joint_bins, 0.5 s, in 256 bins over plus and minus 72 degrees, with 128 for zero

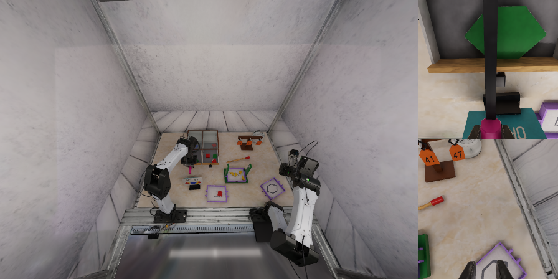R joints -30 47 58 -57 -10 -11, 217 -397 253, 68 -20 -70, -27 -96 1, 21. L joints -22 100 85 -77 1 -21, 289 190 142, -3 0 -100, -2 -100 0, 16. Camera -117 59 902, 65 -1 -76, -1 -100 0

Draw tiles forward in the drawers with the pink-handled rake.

128 128 128 128 128 128 60 132 142 141 136 126 131 0
